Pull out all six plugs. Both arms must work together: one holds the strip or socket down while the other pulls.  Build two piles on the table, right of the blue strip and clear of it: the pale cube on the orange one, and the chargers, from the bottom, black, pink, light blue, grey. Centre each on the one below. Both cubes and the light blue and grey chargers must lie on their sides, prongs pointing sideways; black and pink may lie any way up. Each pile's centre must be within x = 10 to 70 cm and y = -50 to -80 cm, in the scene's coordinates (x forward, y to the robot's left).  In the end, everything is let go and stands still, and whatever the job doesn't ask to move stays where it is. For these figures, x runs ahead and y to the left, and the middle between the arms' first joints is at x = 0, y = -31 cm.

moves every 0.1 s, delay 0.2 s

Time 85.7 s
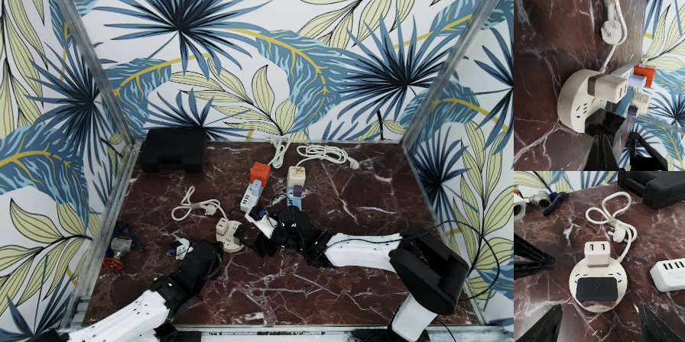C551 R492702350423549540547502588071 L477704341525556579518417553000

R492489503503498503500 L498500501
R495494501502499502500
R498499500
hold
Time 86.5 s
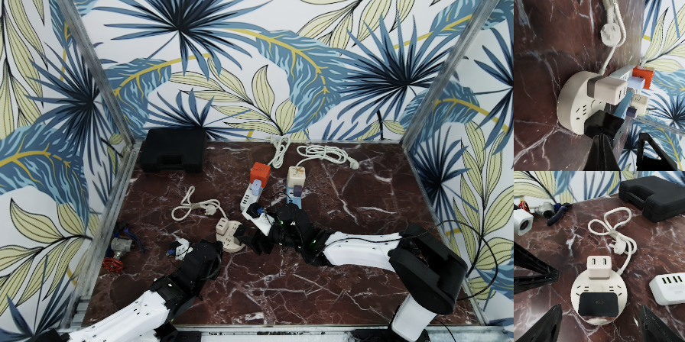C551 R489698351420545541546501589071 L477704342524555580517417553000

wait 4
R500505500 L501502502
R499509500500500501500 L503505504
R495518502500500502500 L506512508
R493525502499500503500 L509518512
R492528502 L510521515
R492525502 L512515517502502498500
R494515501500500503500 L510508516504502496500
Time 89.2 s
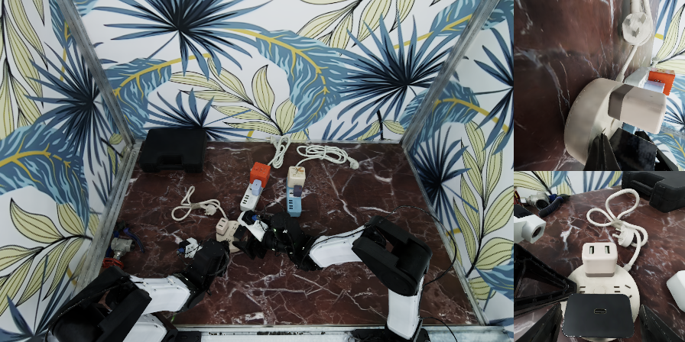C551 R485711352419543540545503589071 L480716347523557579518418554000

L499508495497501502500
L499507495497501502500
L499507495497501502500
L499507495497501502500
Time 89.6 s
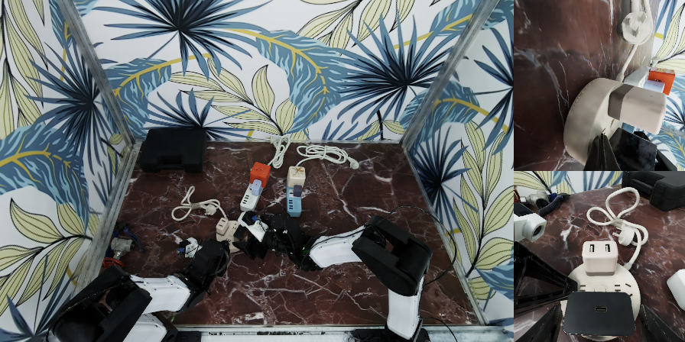C551 R485711352419543540545503589070 L480716348524557579518418554000

L498507496497501502500
L498507496497500502500
L498507496497501502500
L498507496497501502500
L498507496497500502500
L499507496497501502500
L498507496497501502500
L498507496497500502500
L499507496497501502500
R500500500500500500460 L496512492495501503500
R500500500500500500460 L493517489493501505500
R500499500500500500460 L491525484490501507500
R500499500500500500460 L488532479487501509500
R500499500500500500460 L488531479487501508500
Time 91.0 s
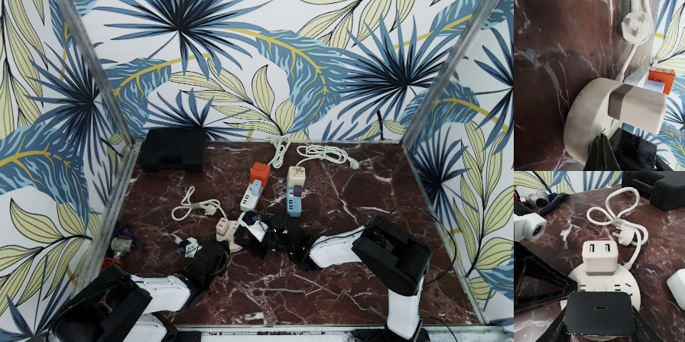C551 R485711352419543540545503589049 L480716348524557579518418554000

R500499500500500500460 L487528480488501508500
R499496500501500501490 L487528480488501508500
R498493501 L488528480488501508500
R496483503503500504490 L486532476486501509500
R494473504505500506490 L483536473484502510500
R493468505506500507490 L473551458476502515500
R492463506507500509490 L464565442469503520500
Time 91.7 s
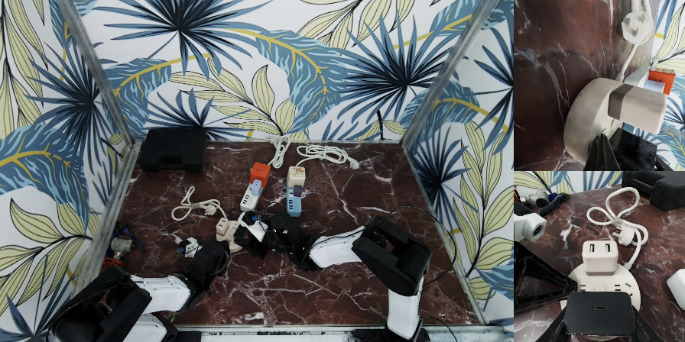C551 R485711352419543540545503589049 L480716348524557579518418554000

R492463506507500509490 L457577431463503525500
R492463506507500509490 L451586422458503528500
R492463506507500508490 L449588421458503528500
R492463506507500508490 L447589419457503529500
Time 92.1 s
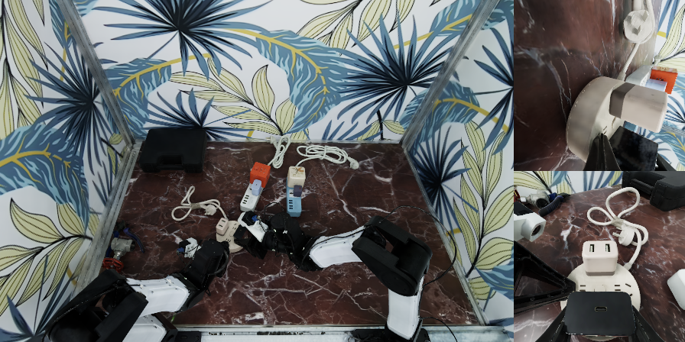C551 R485711352419543540545503589049 L480716347524558578519418555000

R492464506506500508490 L448589419457503529500
R492465506506500508490 L448589419457503529500
R492466506506499508490 L447589419457503529500
R492468506506499508490 L446589419457502529500
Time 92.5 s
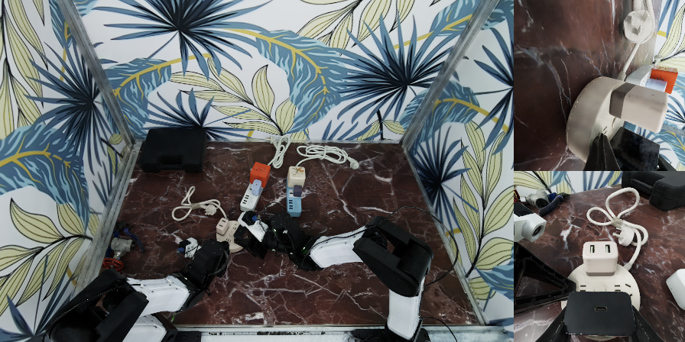C551 R485711352419543540546502589049 L481716347525558578519418555000

R493482505504499506490 L447589418457503529500
R501516499498500497490 L447589418457503529500
R505534496494500492490 L447589418457503529500
R505531497494500492490 L447589418457503529500
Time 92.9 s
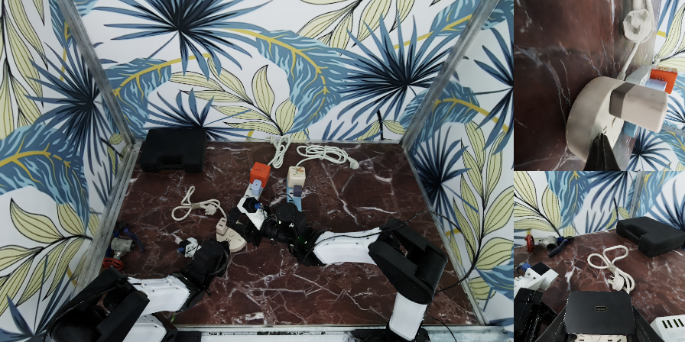C551 R480689355413522544545498589049 L481716347524558578519418554000

R505525498495501493490 L451583423460503527500
R504519499495501494490 L454578428462502525500
R504518499495501494490 L469552453475501517500
R504518500495501494490 L485525478489500508500
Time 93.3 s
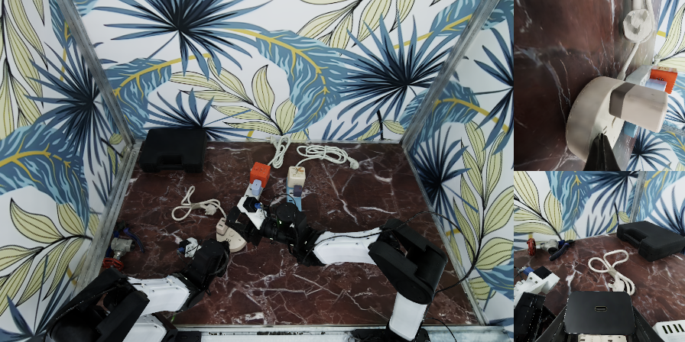C551 R480687355412520544544498590049 L481716347524558578519418554000

R504524500495501493490 L492514490494499504500
R505531499494501492490 L499503503501498500500
R505534499493501491490 L498504502
R505535499493501491490 L497504501
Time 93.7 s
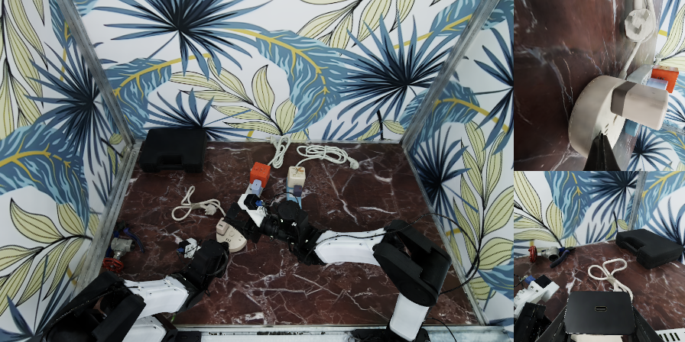C551 R479682356412516544544497590049 L480716347525558578519419555000

R505536499493501491490 L495505499
R505536499492501491490 L495506498499498502500
R505535499493501491490 L495505498
R505534498493501491490 L495505498
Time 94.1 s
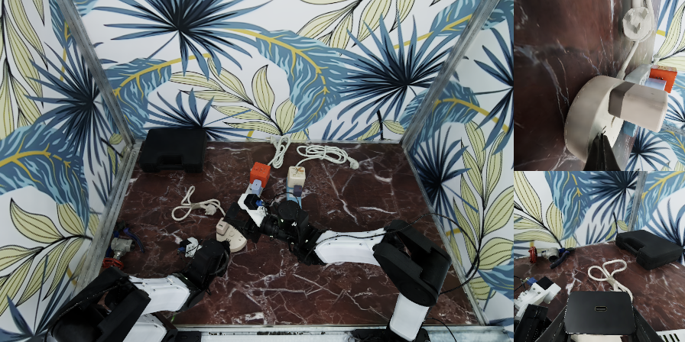C551 R479682356412516544544497590049 L481716347525557578519418554000

R505531499494501492490 L494505497499498502500
R504527499495501493490 L494505497498498502500
R504519499496501495490 L494505497498498502500
R502509500 L494507497498498502500
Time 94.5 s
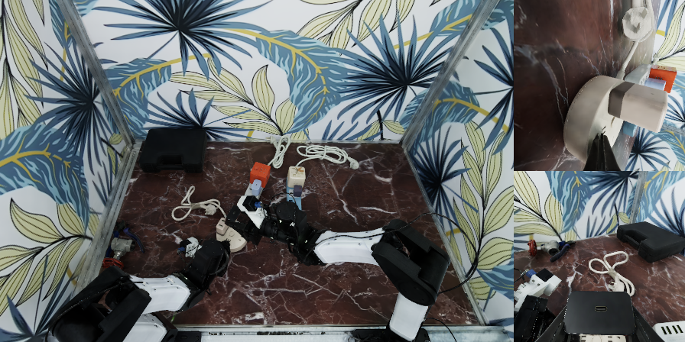C551 R480687355412522543544498590049 L481716347525557578518418554000

L494508496498498502500
R500497502 L494508496498498502500
R500497502 L495506497498498502500
R500497501 L494506497498498502500
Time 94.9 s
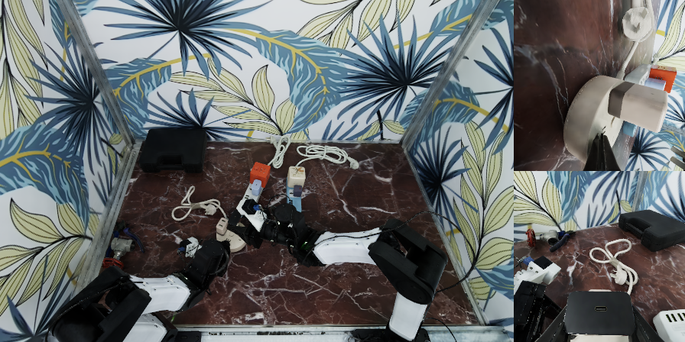C551 R481692354414527543544499590049 L481716347525557578518418554000

R500497501 L494506497498498502500
R500497501 L494506497498498502500
R500497501 L494507497498498502500
R500497501 L494507497498498502500
R500497500 L495507497498498502500
R499497500 L495506497498498502500
R499497500 L495506497498498502500
R500497501 L494505497498498502500
R500497501 L494506497498498502500
R513511494498496491490 L494507497498498502500
R526525487495493482490 L494508496498498502500
R556531478491490469490 L495507497498498502500
R580529471489487461490 L495506497498498502500
R596519468489485458490 L494506497498498502500
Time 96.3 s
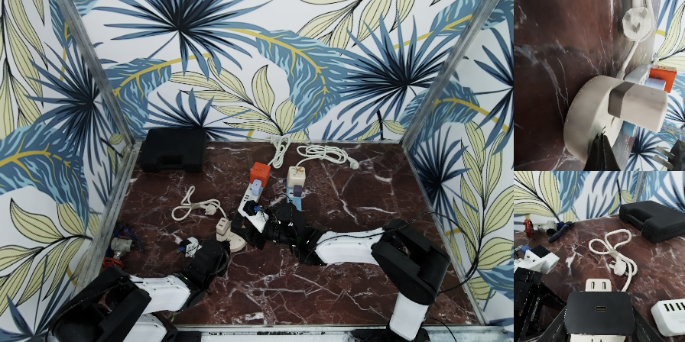C551 R487698353417539540542498591049 L481716347525557578518418554000

R601517464489483457490 L494505497498498502500
R603520463487482455490 L494506497498498502500
R602515464487482455490 L494507497498498502500
R599511468488482457490 L494508496498498502500
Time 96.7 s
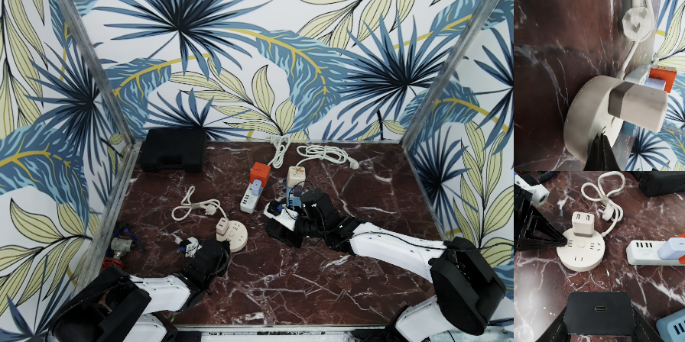C551 R514699351432565534536489593049 L481716347525557578518418554000

R598509470490483458490 L495507497498498502500
R597512473491484458490 L495506497498498502500
R597514475491485458490 L494506497498498502500
R596514477491486458490 L494505497498498502500
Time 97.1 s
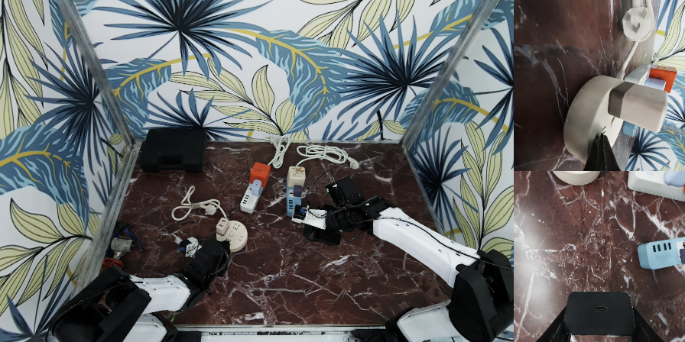C551 R548703348465591523520483597049 L481716347525557578518418554000

R596512480491486458490 L494506497498498502500
R595512482491487458490 L495507497498498502500
R595515483489487458490 L494508496498498502500
R589521479488489461490 L494507497498498502500
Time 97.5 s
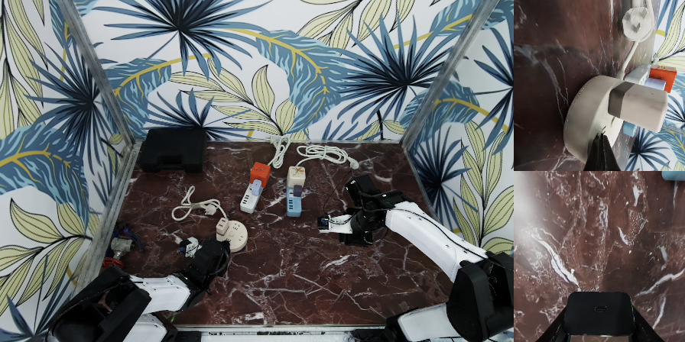C551 R574707347496598520508481598049 L481716347525557578518418554000

R583525479487491464490 L494506497498498502500
R563527480488493473490 L494506497498498502500
R546527483489494481490 L495506497498498502500
R527524484490495489490 L495507497498498502500
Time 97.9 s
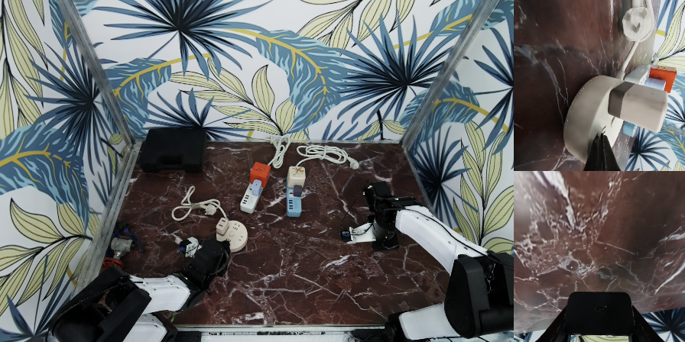C551 R601713345529594515498485599049 L481716347525557578518418554000

R516521484490496494490 L494507497498498502500
R509516483490497496490 L494506497498498502500
R505512481490498497490 L494505497498498502500
R504508481490498498490 L495506497498498502500
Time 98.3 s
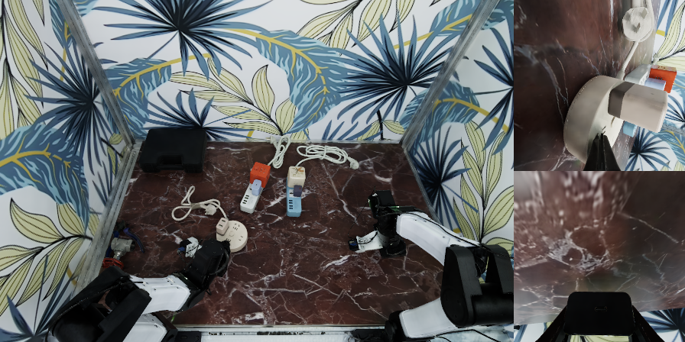C551 R610720344538591513495488599049 L481716347525557578518418554000

R504505481490498498490 L495507497498498502500
R504504481490498498490 L494508496498498502500
R504505480490498498490 L494506497498498502500
R504505480490498498490 L494505497498498502500
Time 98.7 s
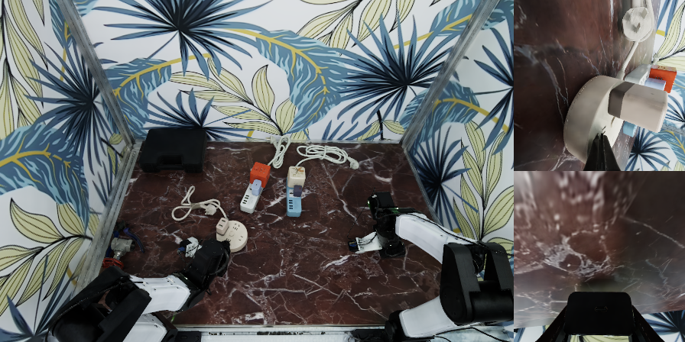C551 R610721344539591513495488599049 L481716347525557578518418554000

R504504480489498498490 L494506497498498502500
R503503483490498498490 L494508497498498502500
R502502486492499498490 L494508496498498502500
R502501490495499499490 L495506497498498502500
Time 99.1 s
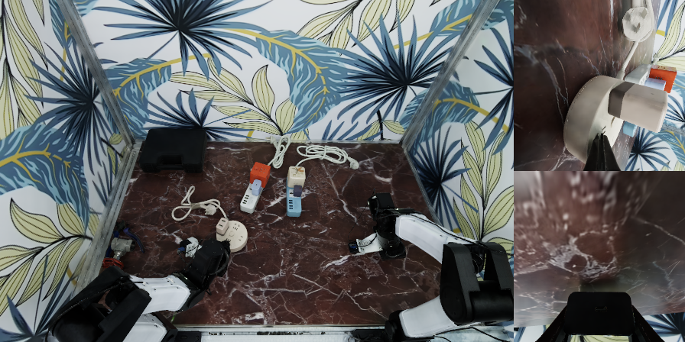C551 R611722342539591510494492599049 L481716347525557578518418554000

R501500494 L495505497
R500500497 L494506497498498502500
L494507497498498502500
L494507497498498502500
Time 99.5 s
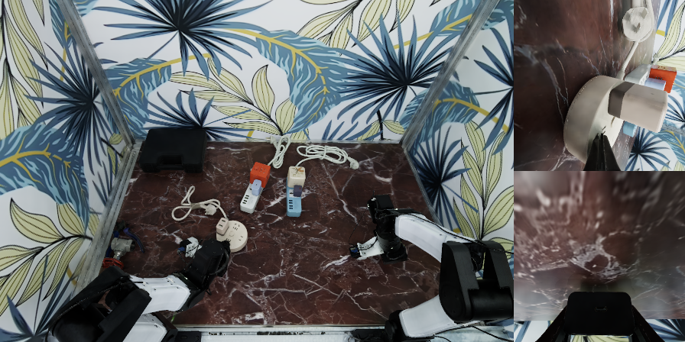C551 R611722339540591506493496600049 L481716347525557578518418554000

L495507497498498502500
L495506497498498502500
R500500501 L495505497498498502500
R500501500500500500490 L494505497499498502500
R500502500499500500490 L494506497498498502500
R500504499498500500490 L494507497498498502500
R500506498497500500490 L494507497498498502500
R500508497496500500490 L494507497498498502500
R500508497496500500490 L495506497498498502500
R500506498497500500490 L495506497498498502500
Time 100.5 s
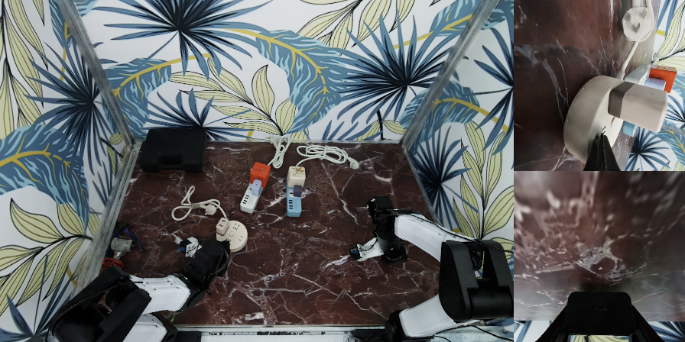C551 R611723338540591505493498600048 L481716347525557578518418554000

R500504499498500500523 L495506497498498502500
R500503499498500500523 L494506497498498502500
R500503499498500500521 L494506497498498502500
R500503499 L494506497498498502500
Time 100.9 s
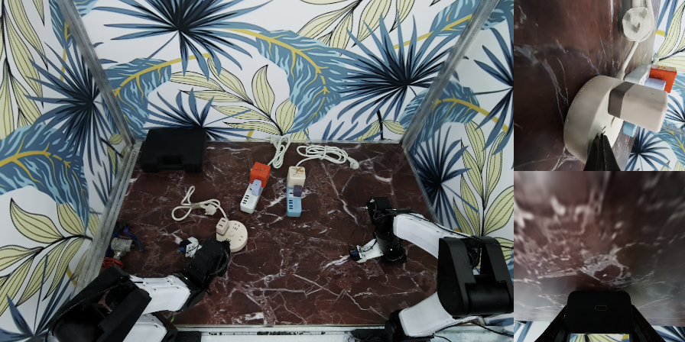C551 R611724337541591503493500600059 L481716347525557578518418554000

R500502500 L494507497498498502500
L494507497498498502500
L495507497498498502500
R499494496498501500509 L495506497498498502500
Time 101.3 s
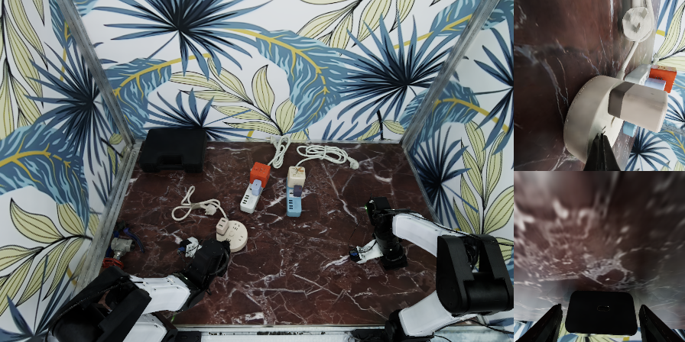C551 R611725337541591501493502600070 L481716347525557578518418554000

R497488491496501500509 L495506497498498502500
R491476491497503502505 L494505497498498502500
R485464493499505503500 L494506497498498502500
R465460500503508509500 L494507497498498502500
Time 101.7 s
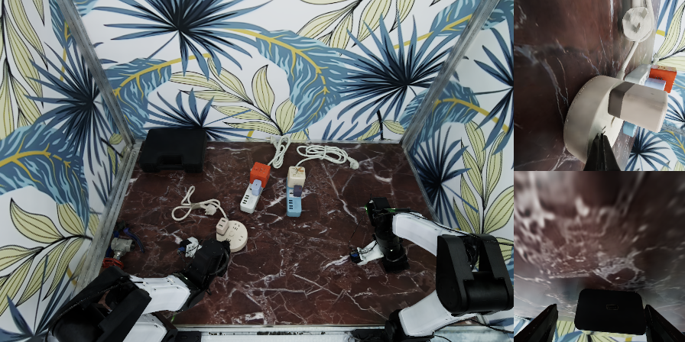C551 R612724335541591497493506600078 L481716347525557578518418554000

R448462503505511515500 L494508496498498502500
R428470505505514522500 L495507497498498502500
R417476505505516526500 L495506497498498502500
R411479507505517529500 L494506497498498502500
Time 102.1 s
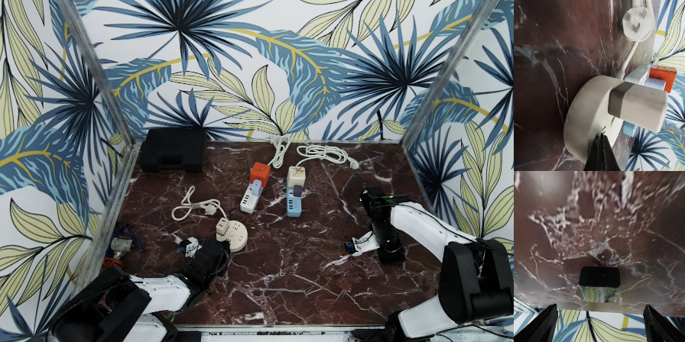C551 R602713338535594499496502600078 L481716347525557578518418554000

R409481508504517529500 L494505497498498502500
R408481510503517530500 L494506497498498502500
R406480512504516530500 L494507497498498502500
R403479515505516532500 L494508496498498502500
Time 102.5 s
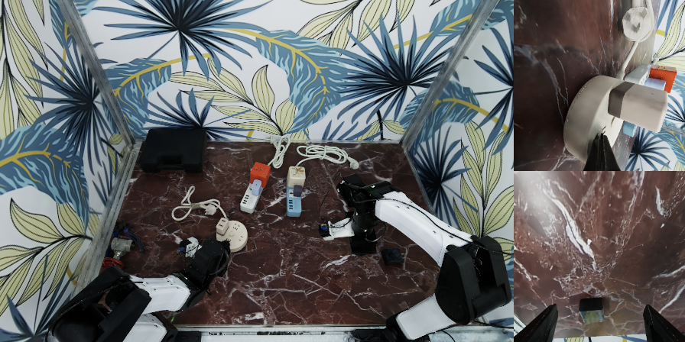C551 R575706342511599505506495600078 L481716347525557578518418554000

R400478518506516533500 L495507497498498502500
R398480520506516534481 L495506497498498502500
R397480523507515535481 L494506497498498502500
R397481523507515536489 L494505497498498502500
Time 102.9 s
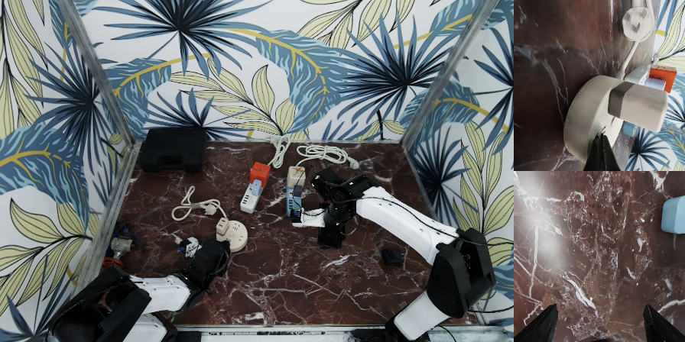C551 R547701346487599510518493598075 L481716347525557578518418554000

R396479524507514536500 L494506497498498502500
R395475524508514537500 L494507497498498502500
R393472524508513538500 L494508496498498503500
R397472522508512537500 L495507496498498502500
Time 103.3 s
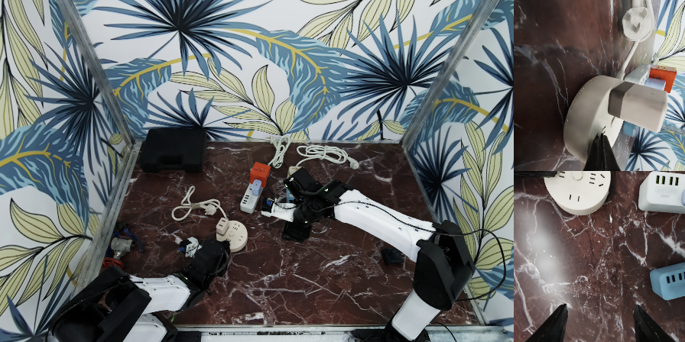C551 R519700350465592518531493595060 L481716347525557578518418554000

R400473521508510536500 L494506497498498502500
R416483517507508530500 L494506497498498502500
R430492513506506525500 L494507497498498502500
R453498509504504518500 L494508496498498502500
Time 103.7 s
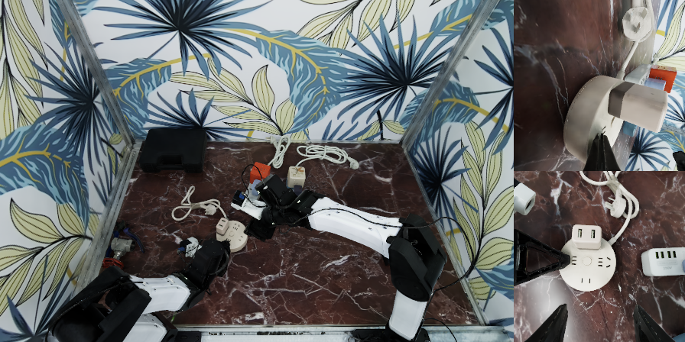C551 R491700354445579527541498591060 L481716347525557578518418554000

R469500506503502513500 L494507497498498502500
R479493505503501510500 L495506497498498502500
R484490504503501509500 L495506497498498502500
R486490502502501508500 L495506497498498502500
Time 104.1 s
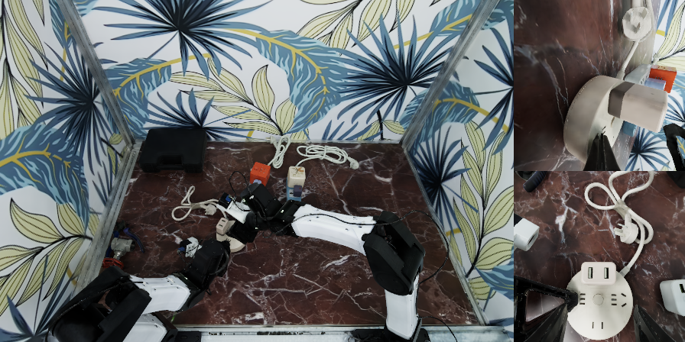C551 R480705356438573529543501590060 L481716347525557578518418554000

R487492501501500507500 L494506497498498502500
R488493501501500506500 L494506497498498502500
R488493501501500506500 L494506497498498502500
R489493501502500505500 L494507497498498502500
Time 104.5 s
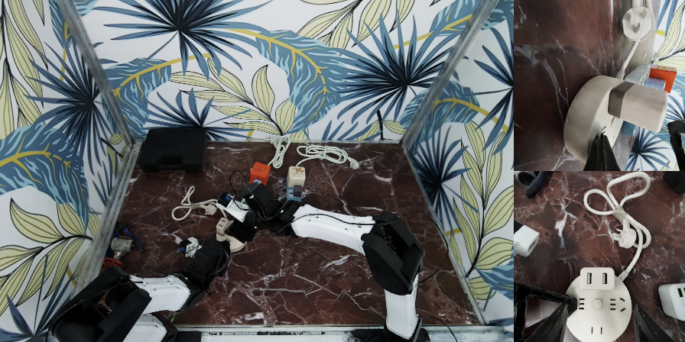C551 R479704356437572530544501590060 L481716347525557578518418554000

R491493500502500505500 L494507497498498502500
R494494500501500503500 L495507497498498502500
R498497500 L495506497498498502500
L495506497498498502500
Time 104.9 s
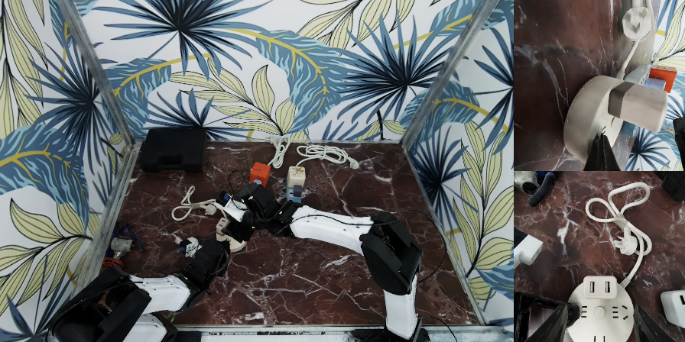C551 R476702356435569531544501590060 L481716347525557578518418554000

L494505497498498502500
L494506497498498502500
R499503501 L494507497498498502500
R498506502501500500500 L494508496498498502500
R494513504501501500500 L495507497498498502500
R491519505502502500500 L495506497498498502500
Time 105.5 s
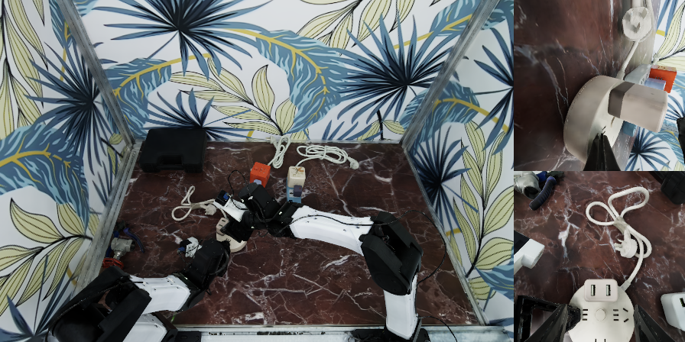C551 R476702357434568531545502590060 L481716347525557578518418554000

R490524505 L494506497498498502500
R489523505 L494505497498498502500
R492517505 L494506497498498502500
R494512505 L494507497498498502500
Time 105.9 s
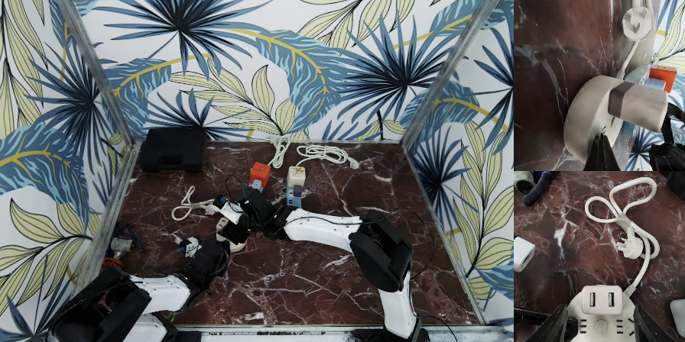C551 R473708357434569532545502589060 L481716347525557578518418554000

R496505505 L494508496498498502500
R497502504 L495507497498498502500
R498502503 L495506497498498502500
R499502502 L494506497498498502500
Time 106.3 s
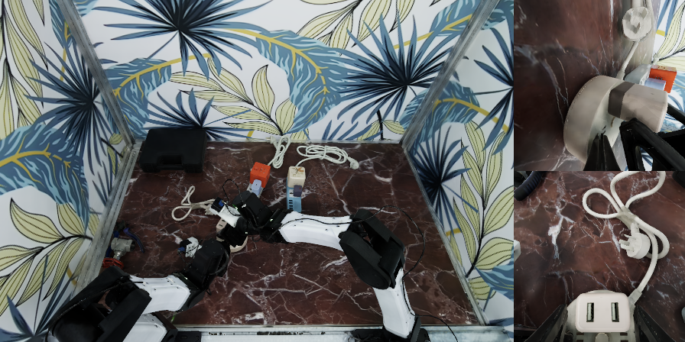C551 R472713358434568532545501589060 L481716347525557578518418554000

R500502501 L494505497498498502500
R500502501 L494506497498498502500
R500502501 L494507497498498502500
R500502501 L494508496498498502500
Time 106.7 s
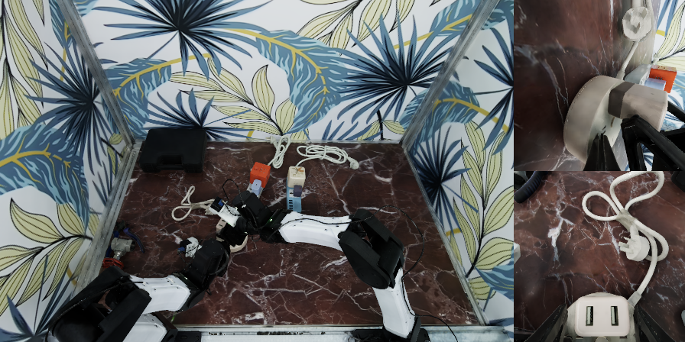C551 R471713358434568533545501589060 L481716347525557578518418554000

L495507496498498502500
L495506497498498502500
L494506497498498502500
L494506497498498502500
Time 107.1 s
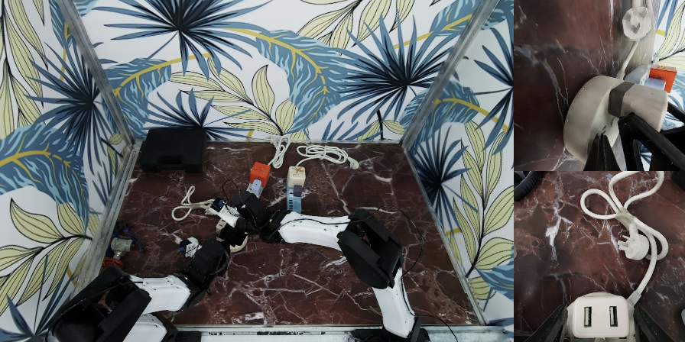C551 R472713359435568533546500589060 L481716347525557578518418554000

L494507497498498502500
L494508497498498502500
L494507497498498502500
L495505497
L495505497
L495506497498498502500
R500499500500500501460 L493512493496499504500
R500499500500500501460 L491517489493499505500
R500499500500500501460 L489524484490500507500
R500500500500500500460 L487531479487501509500
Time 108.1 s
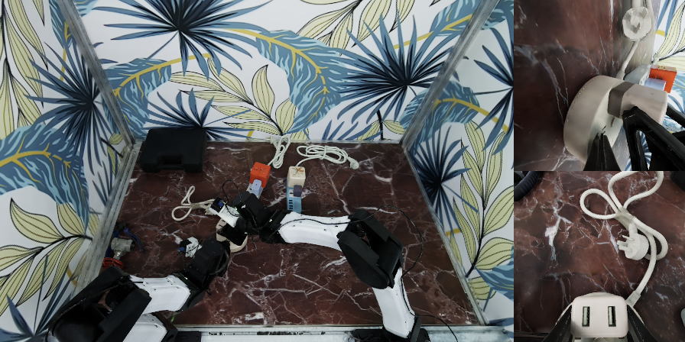C551 R472713359435568534546500589041 L481716347525557578519418554000

R500500500500500500460 L487531479487501509500
R501500501500500500460 L487530480487501509500
R500497501501500501490 L487530480487501508500
R499494502 L487530480487501508500
R496484504503500504490 L486534475486501509500
R494475506504500506490 L484537471484502511500
R492470507505500507490 L474551457476502516500
R491465508506499508490 L463566442468502521500
R491465508506499508490 L455578430463503525500
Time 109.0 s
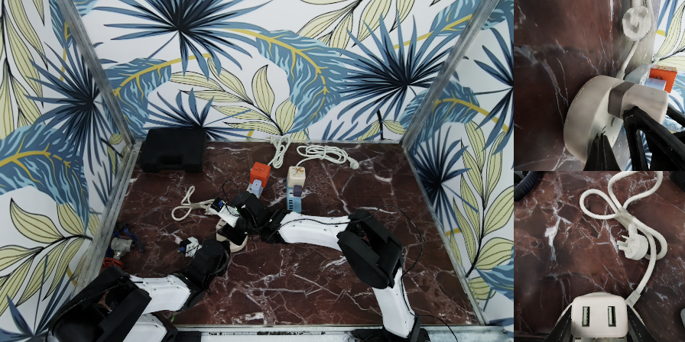C551 R472713359435568534546500589041 L481716347525557578519418554000

R491465508506500508490 L449587420458503528500
R491465508506500508490 L448589419457503528500
R491465508506499508490 L446590417457503529500
R491465508506499508490 L447590417457503529500
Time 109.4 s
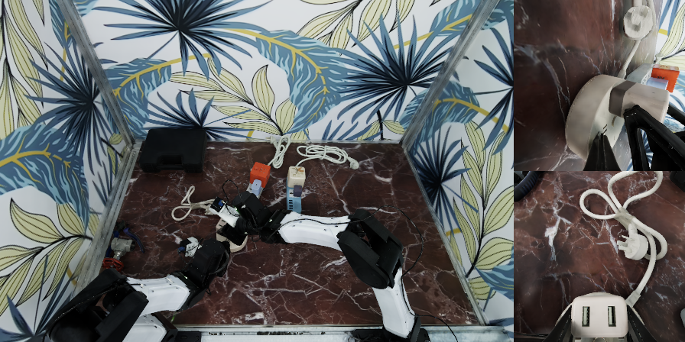C551 R472713359435568534546500589041 L481716347525558577520419555000

R491465508506500508490 L447590417457503529500
R491465508506500508490 L446590417457503529500
R491466507505500508490 L446590417457503529500
R490464508506499508490 L446590417457503529500
R490462508506499509490 L446590417457503529500
R488455509507499511490 L446590417456503529500
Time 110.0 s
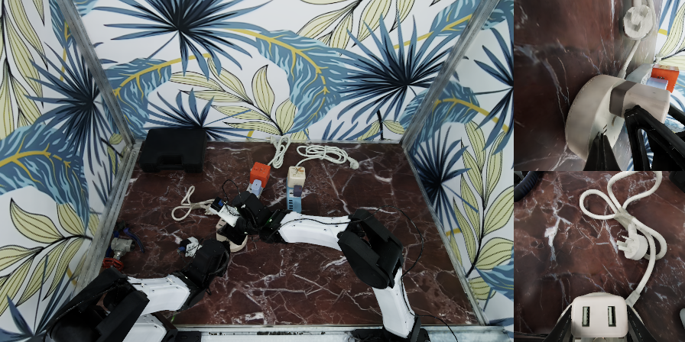C551 R472713359435568534546500589041 L481716347525558577520419555000

R486448509508499512490 L446590416456503529500
R485442510509499514490 L450584421459503527500
R484436511510499515490 L454579426462503525500
R483435511511499516490 L469553451475502517500
